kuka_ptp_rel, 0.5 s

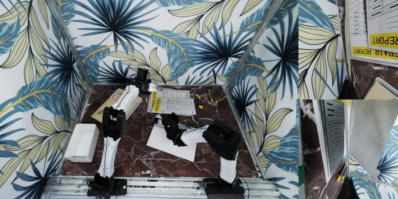R joints 47 112 50 33 55 -73, 399 -78 96, 94 -19 -29, 31 7 95, 1. L joints -21 134 126 -37 9 84, 577 67 164, 59 -38 -71, -72 15 -68, 2. Camera -105 79 896, 62 0 -79, -1 -100 -1

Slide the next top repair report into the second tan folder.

R: PTP_REL {A1 -7.03, A2 6.39, A3 16.35, A4 -30.73, A5 -12.59, A6 11.39}
R: GRIP(0.0)
L: GRIP(0.0)
